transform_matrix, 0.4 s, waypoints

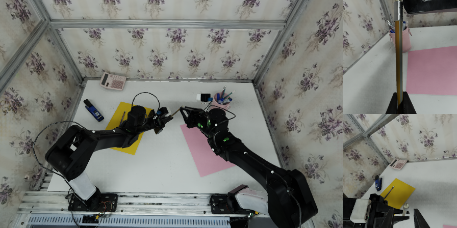R 341 -84 236, 75 63 -18, 48 -72 -50, 24. L 354 -20 148, 48 -83 -28, -87 -43 -23, 4. Camera -118 -30 868, 57 0 -82, 1 -100 1
right matrix: 0.448 0.484 0.752 0.341 -0.284 -0.720 0.633 -0.084 0.848 -0.497 -0.185 0.236; gripper: 0.024
left matrix: -0.074 -0.875 0.479 0.354 -0.351 -0.427 -0.834 -0.020 0.934 -0.230 -0.275 0.148; gripper: 0.004

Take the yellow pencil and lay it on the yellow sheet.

right matrix: 0.481 0.312 0.819 0.374 -0.348 -0.790 0.505 -0.179 0.804 -0.528 -0.271 0.223; gripper: 0.030
left matrix: 0.330 -0.750 0.573 0.362 -0.437 -0.660 -0.612 0.061 0.837 -0.049 -0.545 0.125; gripper: 0.000
